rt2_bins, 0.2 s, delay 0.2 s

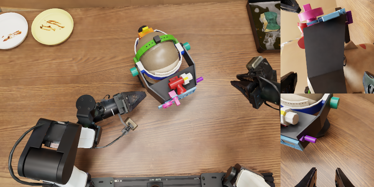R 296 -250 220, 57 58 -58, 71 -71 -1, 23. L 287 45 145, 36 -93 -4, 28 15 -95, 76. Camera 36 34 888, 33 1 -94, -3 -100 -3

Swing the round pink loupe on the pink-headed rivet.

0 128 128 128 128 128 128 195 128 128 128 128 128 128 48
